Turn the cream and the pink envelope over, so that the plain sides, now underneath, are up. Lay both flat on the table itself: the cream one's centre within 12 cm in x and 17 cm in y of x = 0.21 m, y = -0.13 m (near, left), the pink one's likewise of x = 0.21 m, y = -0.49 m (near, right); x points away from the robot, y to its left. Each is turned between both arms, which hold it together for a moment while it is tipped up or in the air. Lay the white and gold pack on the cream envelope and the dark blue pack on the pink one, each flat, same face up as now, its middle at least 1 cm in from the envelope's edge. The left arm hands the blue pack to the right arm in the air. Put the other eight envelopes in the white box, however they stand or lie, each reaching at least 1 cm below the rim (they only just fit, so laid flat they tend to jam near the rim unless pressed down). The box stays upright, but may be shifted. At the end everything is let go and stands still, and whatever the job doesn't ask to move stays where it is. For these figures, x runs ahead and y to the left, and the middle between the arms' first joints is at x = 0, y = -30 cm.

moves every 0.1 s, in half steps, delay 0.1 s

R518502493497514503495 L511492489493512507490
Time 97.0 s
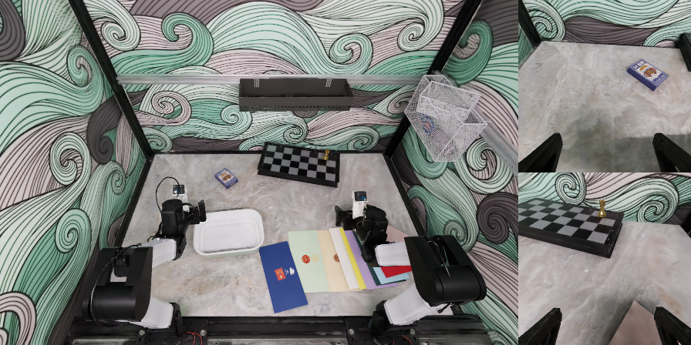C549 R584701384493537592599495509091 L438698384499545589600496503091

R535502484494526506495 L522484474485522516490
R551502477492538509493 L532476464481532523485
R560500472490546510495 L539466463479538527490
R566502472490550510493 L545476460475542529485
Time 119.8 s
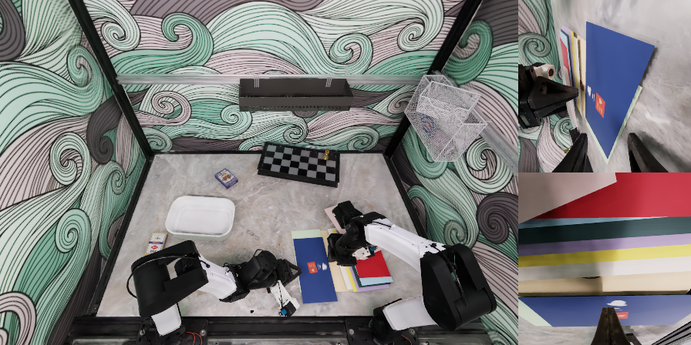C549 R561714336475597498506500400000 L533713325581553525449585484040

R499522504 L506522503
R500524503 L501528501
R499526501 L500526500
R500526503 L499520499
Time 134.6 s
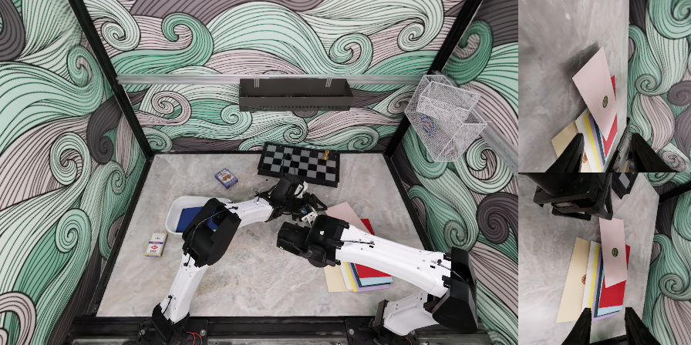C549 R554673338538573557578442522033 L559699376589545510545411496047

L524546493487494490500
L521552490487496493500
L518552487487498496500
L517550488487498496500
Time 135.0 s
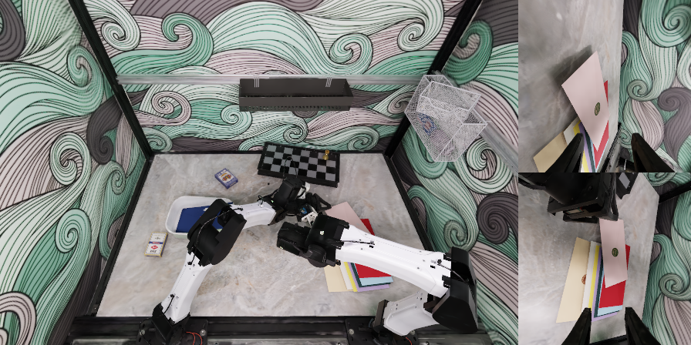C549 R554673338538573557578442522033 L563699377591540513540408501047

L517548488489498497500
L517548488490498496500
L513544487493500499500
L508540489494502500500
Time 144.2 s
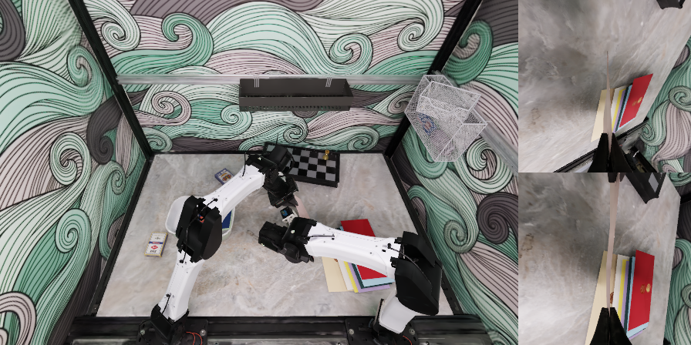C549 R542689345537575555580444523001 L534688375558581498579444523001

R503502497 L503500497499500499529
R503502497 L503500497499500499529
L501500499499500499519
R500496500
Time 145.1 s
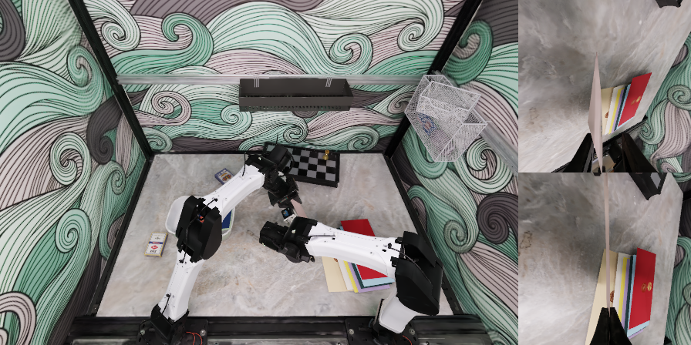C549 R543690345537576554580445523001 L533687375559581496579443524028

R499488501497498514499 L452430501
R496480501495498528499 L450420496
R494482500493498530499 L460434492
R489488500489496534499 L455434489
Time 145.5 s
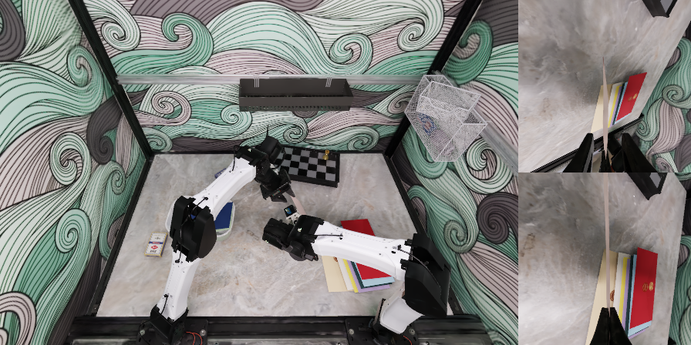C549 R544686345530579554586453522001 L526677377560580499578442525028

R484496499484494537499 L449434487
R484504499483494531499 L457446486
R479496499485494538499 L464480479513502501500
R472494498484492545499 L473520468524498501500
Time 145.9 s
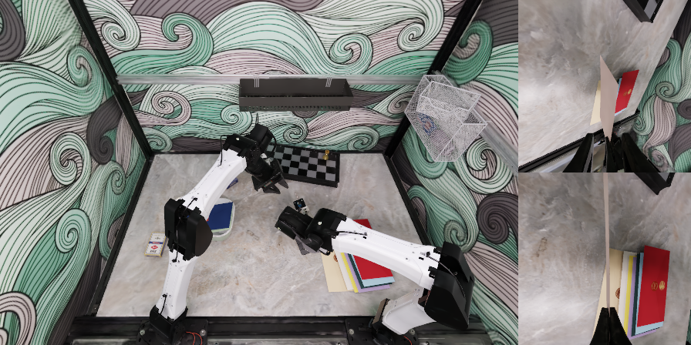C549 R544684345519585549591466523001 L521669378561580500577441524028

R470504496481492551499 L478536468540494499508
R466512498482490555499 L490522496559492494508
R459524496482488558499 L506514514568490491508
R456530499484488560499 L507518521568488491500
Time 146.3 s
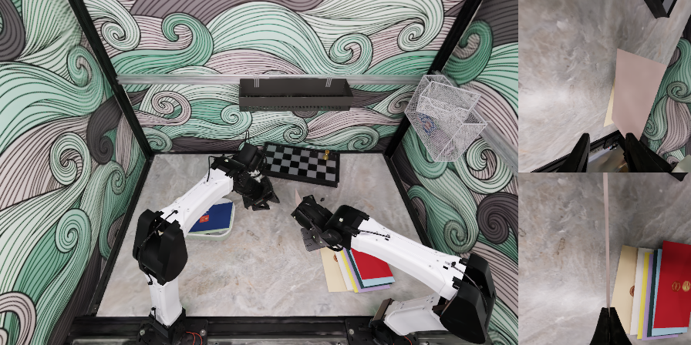C549 R545684343497591540597493523001 L513677366559580513578439517038

R452526503484488562499 L505520524568486491506
R449522506487488565499 L503518523566486489500
R448516508488486567499 L502510521566484489506
R448514508491486567499 L502504521568484488500
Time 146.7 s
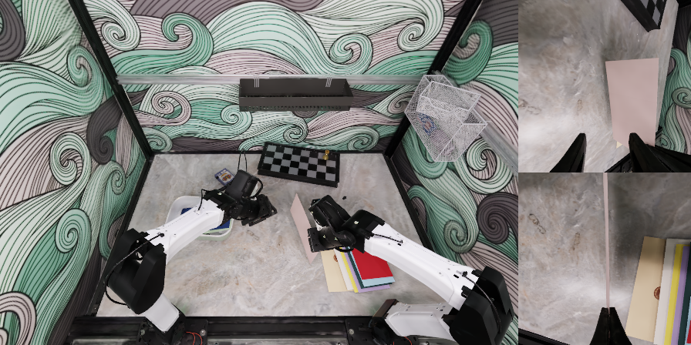C549 R544691342474592531596520520001 L511687362560573534576435504045

R449508509492486568499 L500500520569484489500
R449506509494486569499 L499500518569482489500
R451502511497486569499 L505484527582514516500
R451498511498486571499 L509466534595542545500
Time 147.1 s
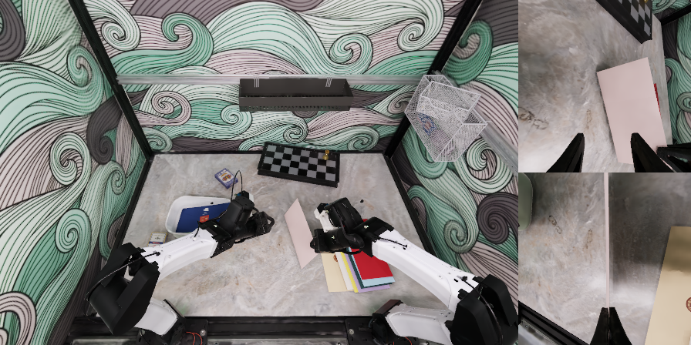C549 R543697342451584523587547515001 L508694359559562552576436489046

R452494512498486571499 L512452537608566569500
R455490512500486572499 L510464527612576586500
R458492512498488571499 L507476518612582597500
R462494510498488571499 L506482514610584602500
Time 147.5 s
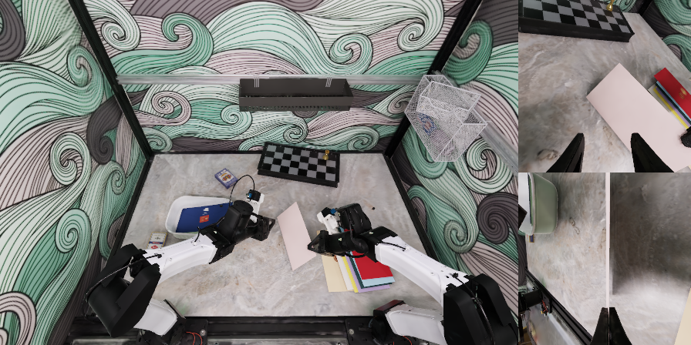C549 R541701342430568519571570510001 L509690363560555559577480440046

R465492510498488571499 L506484511610586605500
R468488510501488571499 L506486511610586605500
R470484510508488555499 L507484510610586605500
R475482509512488539499 L507484510610586605500
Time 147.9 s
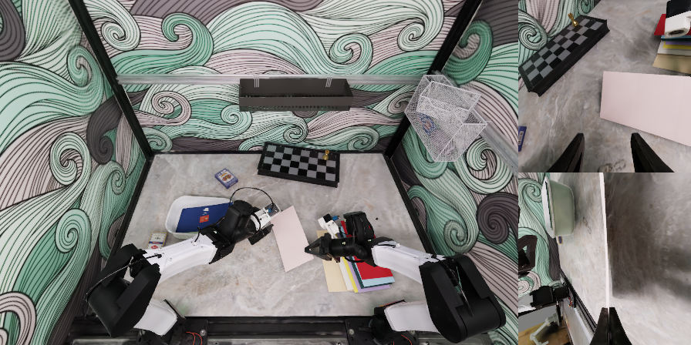C549 R540706342414549515550587501001 L509690363559555559538546419046

R476502510519488527499 L507484510610586605500
R483534509517490520499 L509484508610588605500
R489536503512490514499 L509484508582564577500
R489512503517490497520 L509486508554540547500
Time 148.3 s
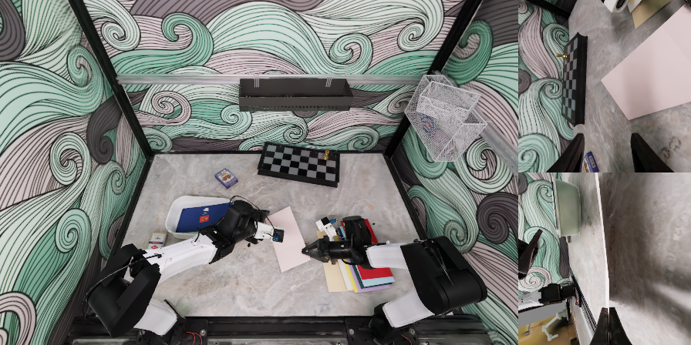C549 R537710342409540513541591505001 L509690363558555560476582448046

R494506503519494474520 L509486508531520522500
R500508503522496460532 L509486508520510511500
R503504508525494454518 L509486508513504504500
R519516510521496456510 L534494494510506501500
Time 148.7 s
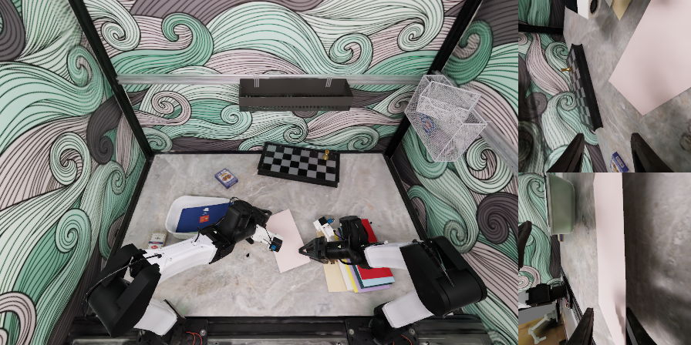C549 R537710343416552516554583511037 L509690364558555560464584459046

R530530509516496457500 L562502479507510498500
R537534508514496460500 L582512468504512499500
R527524507511492472500 L562516482500508500500
R533496512514484477492 L561516486499504499500
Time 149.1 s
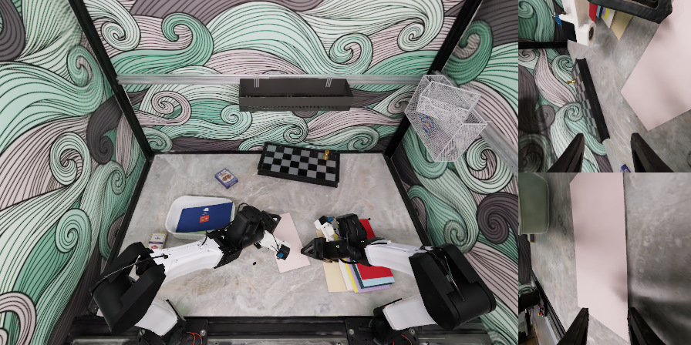C549 R542715343429568518570570513038 L519691357563554556459584465046

R541474518515478481492 L566510486499504496500
R551458519514472483500 L579514479500506494500
R540468508513474487500 L566514481499506496500
R545486494507470487492 L563514484499504496500
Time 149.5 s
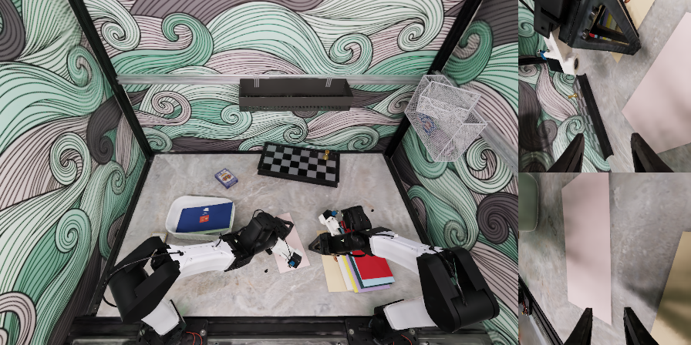C549 R549709348435573518576562521031 L529694353566554552456584469046

R553502482504468484492 L569512483499504496500
R568502491505466483500 L582516476497508494500
R548504494505470489500 L566518478496506496500
R548510491504468487492 L563520481496504496500
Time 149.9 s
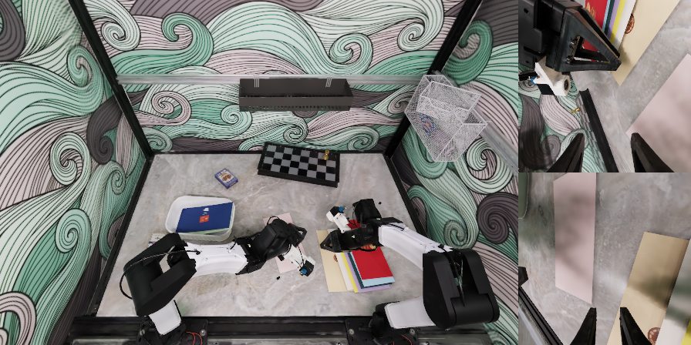C549 R559709347440579514578555529023 L539695348569553548455585472046

R552510489503466486492 L568520479497504497500
R565508496504466484500 L583522472497508497500
R549506498505470489500 L565520476497506497500
R549508492505468489493 L563522478496506496500
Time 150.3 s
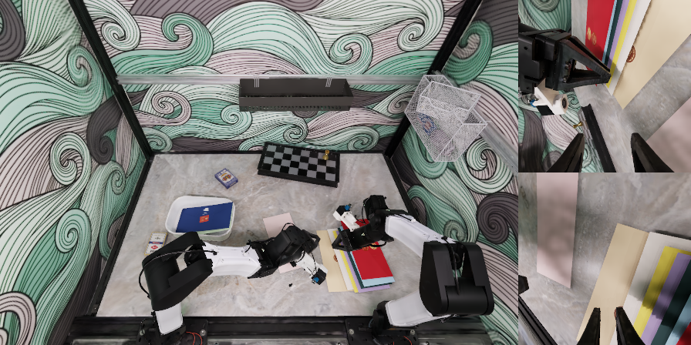C549 R569709348446584509579547538016 L550698343572553544453585475046

R552508489504466487493 L566524478496506496500
R566508495504466484500 L583526472496508496500
R549508498503472489500 L568526474496506499500
R549508495503470489492 L565526474496506499500
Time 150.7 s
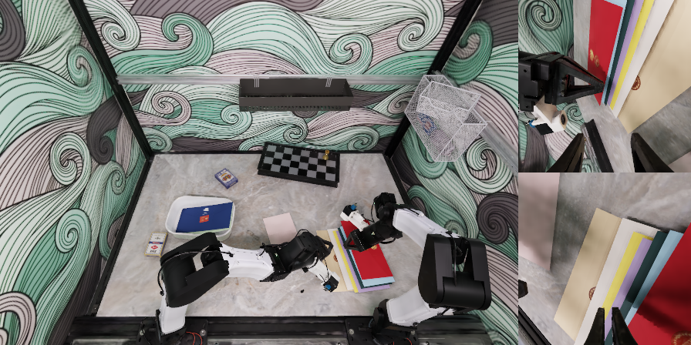C549 R577709348452587506579540547008 L559700339575552540453585477046

R554510494500468489492 L566526475496506499500
R568510496501468487500 L579532471494508500500
R551508496501472490500 L562534474494506500500
R555510492503470489500 L534532483494502503500
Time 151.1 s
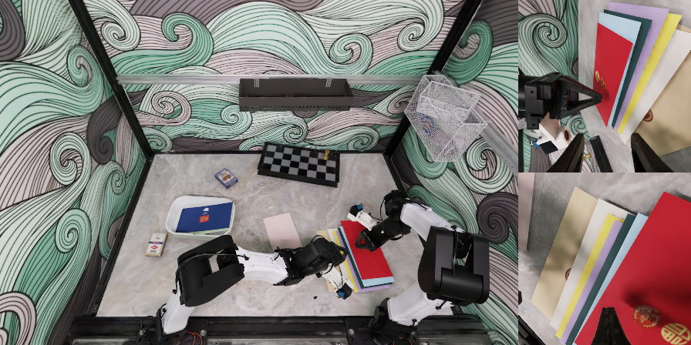C549 R588710348460592502577532556000 L571701334579550536453586482046

R559508494501468487500 L510528496493498504500
R568510496501468487500 L504524501494496503500
R547510498500474492500 L504524504494496503500
R537510494498474493500 L503524503493496504500
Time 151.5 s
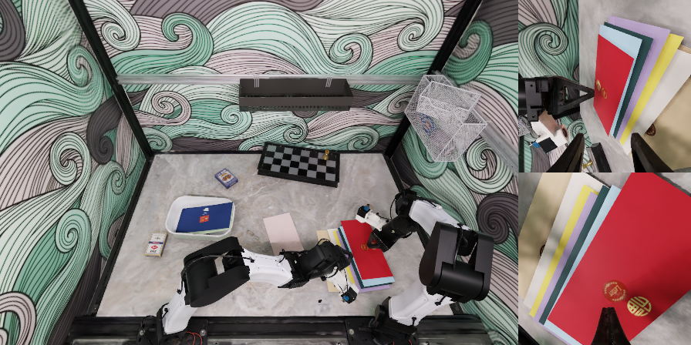C549 R598710348468595500573524564000 L572701333579551535453586482046

R531510494499476496500 L503524503493496504500
R533508498499480496500 L500524503494496503500
R530510498497482497500 L499520501
R521510498497484500500 L499512501
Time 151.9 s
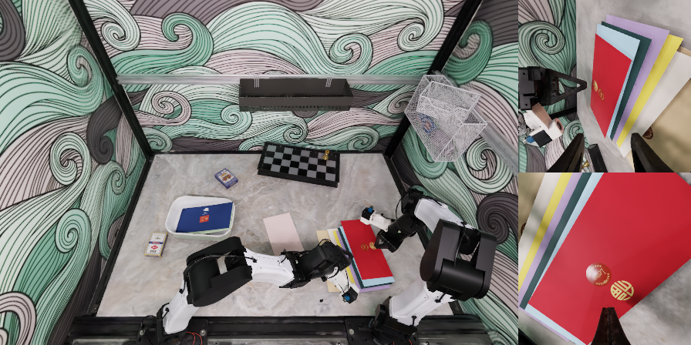C549 R604710348474596499569520570000 L572704333578552535452585479046

R517510497497486500500
R514508497497486500500
R514508497499488501500
R514508500499488501500
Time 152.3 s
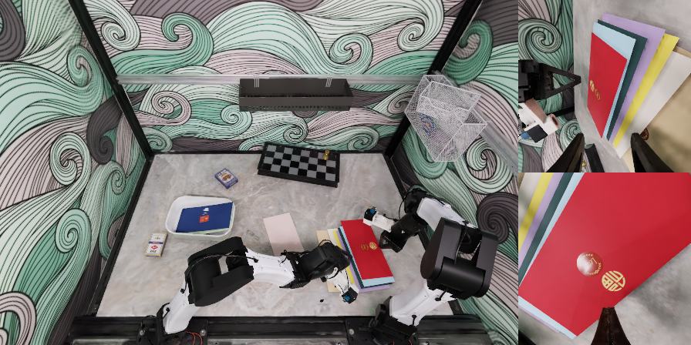C549 R607710348477597498566517573000 L572705333577553535452585478046

R511510500497490503500
R504510501496490504500
R500510500497492506500
R496508499496494507500
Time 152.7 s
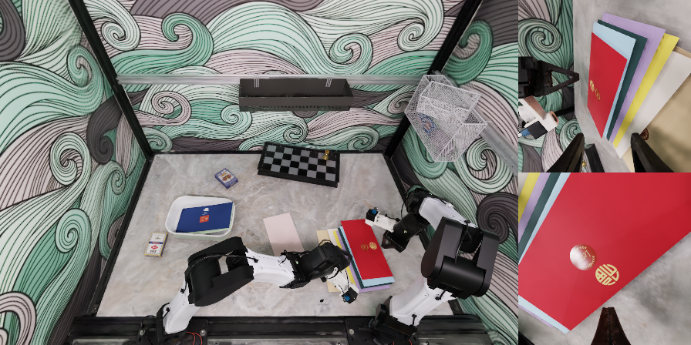C549 R609710348479598498565516574000 L572705333577553535452585478046

R496508499496496507500
R496508499496496507500
R496508499497496506500
R494508497497496506500
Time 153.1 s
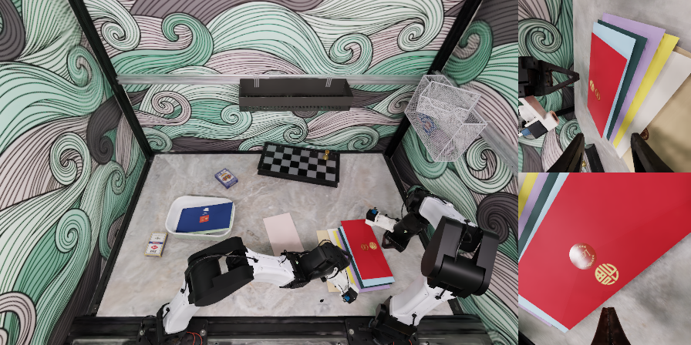C549 R609711348478598496564517575000 L572705333577553535452585478047

R493504499500498506500
R494502500
R494500500
R494500500
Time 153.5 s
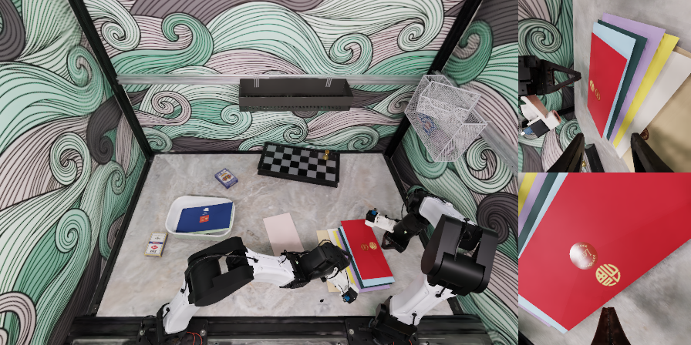C549 R609711347477597496563518576000 L572705333577553535452585478047

R494500500
hold
hold
hold
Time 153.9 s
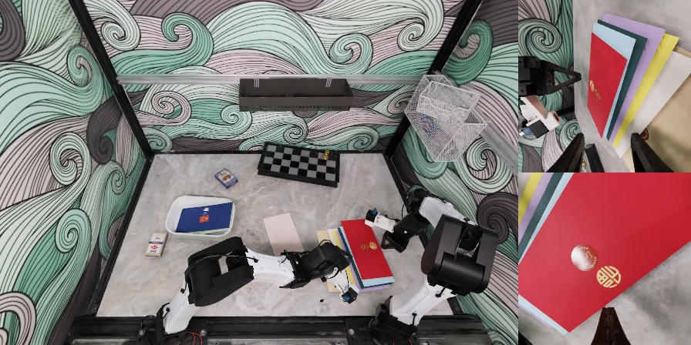C549 R609711348476597496563518576000 L572705333577553535452585478047

hold
L513522501
L524540501
L525544502500502500500
L518534498
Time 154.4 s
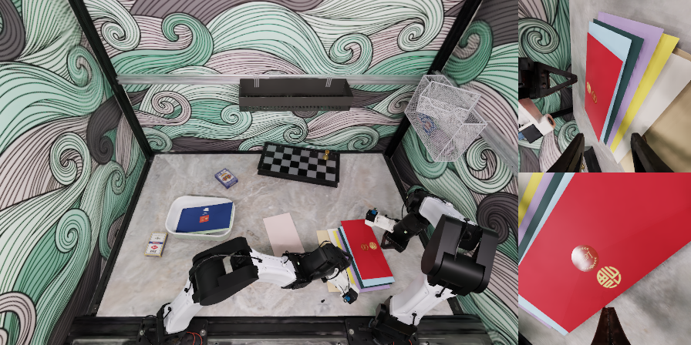C549 R609711348476597496563519576000 L574711334576554535451584478047

L511514497
R500512494 L513496498
R501522490 L510500496
R503526491 L507502496
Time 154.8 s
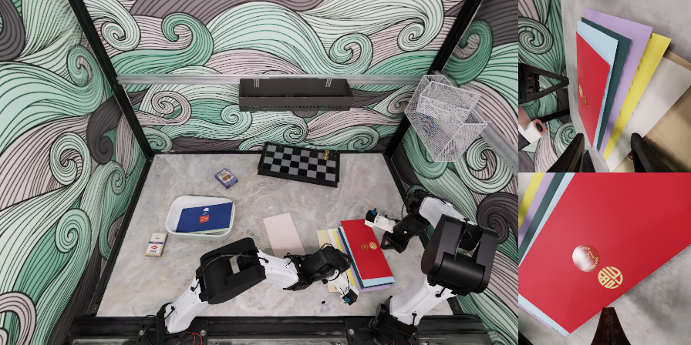C549 R608712346475597495563520575000 L575713334577553535452585478047

R507524501 L506500494
R509522508 L506500494
R509522511 L506500494
R509522511 L504500496
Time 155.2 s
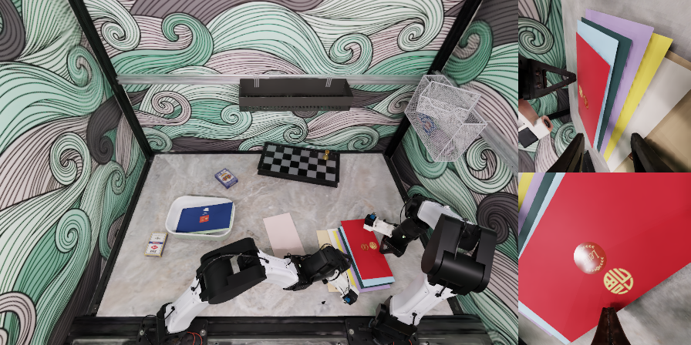C549 R608715345475597494563521575000 L575713334577553535452585478047

R509522511 L503502494
R507522510
R507516510
R507510510
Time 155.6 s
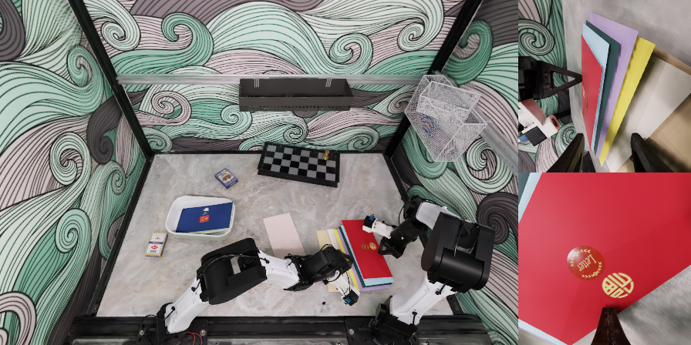C549 R608718345475597494563521575000 L576713334578552535452585479047

R506508508
R507508510
R506508508
R506506508
R506506508
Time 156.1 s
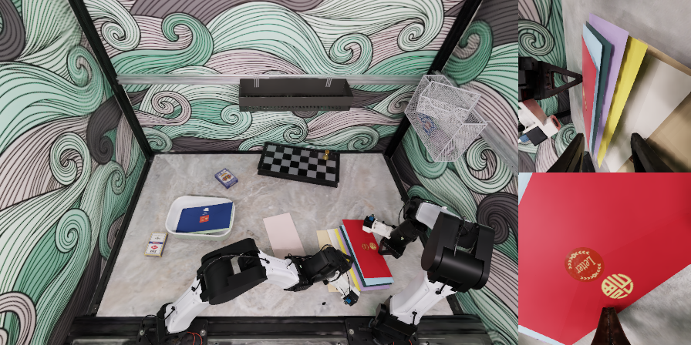C549 R608718345475597495563520575000 L576713334578552535452585479047

R504506507
R504506504
R503506503
R501504501
R501504501
R501504501
R501504501
R501504501
R501504501
R501504501
R501504501
R501504501
R501504501 L526494505
R501504501 L552488509
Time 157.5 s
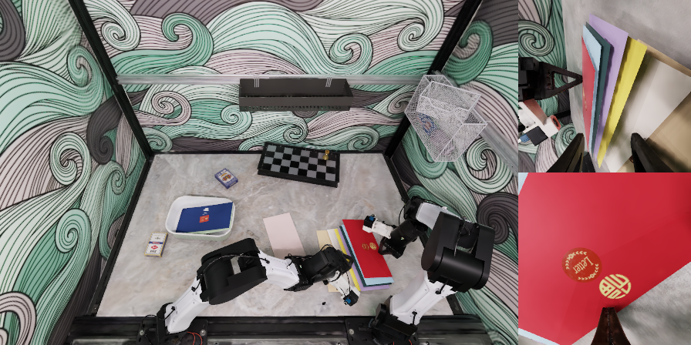C549 R608718346475597496563520575000 L576713334578552535452585479047

R501504501 L574490513
R501504501 L577496510
R501504501 L551502508500498506500
R501504499 L533496507501498504500
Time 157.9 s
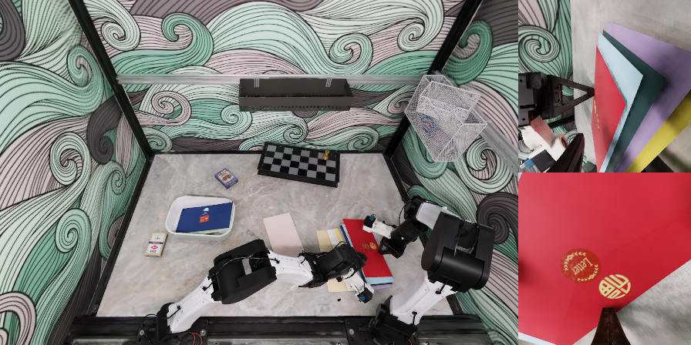C549 R608718346475597496563519575000 L588712335579552534452586480047

R501504499 L514478505507498504491
R501504499 L509468506511498503491
R501498499 L509456506517500503476
R500492497 L511444505521502501481
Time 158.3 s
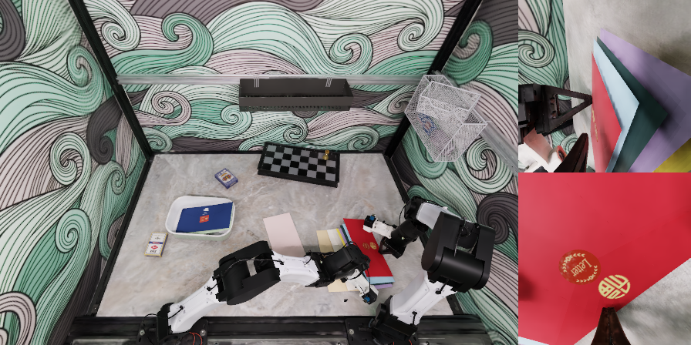C549 R609718346475597496563519575000 L590713334576556533447583482029

R511466500 L513440507520500497470
R523438503 L513436510518500496479
R524430501 L499458507513498501489
R518432490490516499500 L493470507510498501490
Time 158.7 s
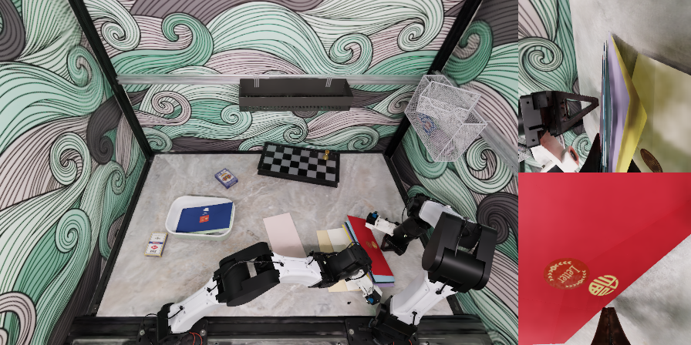C549 R612714349476597500564516576000 L592709334577553535447584489010

R510440481484530499500 L494468509507498498490
R505444477482538499500 L486438509504488499490
R505446480483542497500 L476410510503480500490
R505446480483542497500 L469384512501472499490
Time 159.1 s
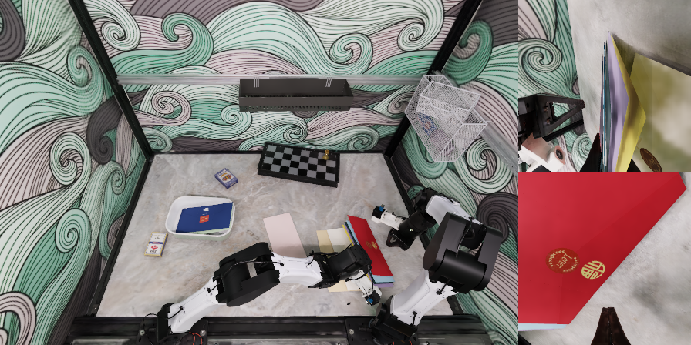C549 R614710349476597499571519568000 L592709334577553536446584489010

R504454482486532497500 L475388512501476496490
R496458482489532497500 L462384522501472490490
R490462482489534497500 L441392529501470490490
R484462482487538496500 L420400534498466493490
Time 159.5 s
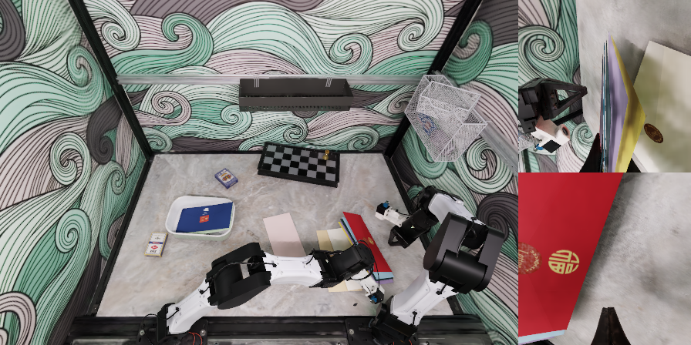C549 R614708349475597498582522553000 L587699334571555543446582484010

R484464482490528496500 L433420529500472494490
R483470480490530496500 L431428531498472493490
R476478479490530496500 L420438536498468493490
R473484479487536496500 L400444542499464496490
